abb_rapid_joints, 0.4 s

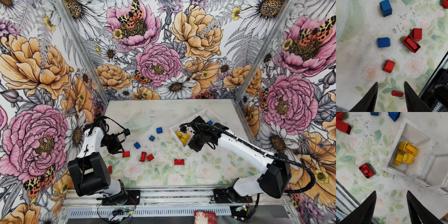R joints 40 82 69 -56 1 -17, 249 -100 152, 29 21 -94, 82 -56 13, 60. L joints 20 84 63 -71 20 77, 241 331 113, 9 -33 -94, -84 -54 11, 50. Camera -136 54 887, 65 -1 -76, -2 -100 0
T_ROB_R: MoveAbsJ [40.2,82.2,68.6,-55.6,1.0,-16.8], vmax, fine, tool0;
T_ROB_R: g_MoveTo 60.3;
T_ROB_L: MoveAbsJ [20.1,84.4,63.1,-70.7,19.9,77.0], vmax, fine, tool0;
T_ROB_L: g_MoveTo 49.6;

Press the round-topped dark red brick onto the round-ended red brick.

T_ROB_R: MoveAbsJ [54.6,94.5,72.4,-33.5,-3.8,-10.6], vmax, fine, tool0;
T_ROB_R: g_MoveTo 71.3;
T_ROB_L: MoveAbsJ [20.6,82.2,65.4,-73.4,16.4,69.7], vmax, fine, tool0;
T_ROB_L: g_MoveTo 50.3;
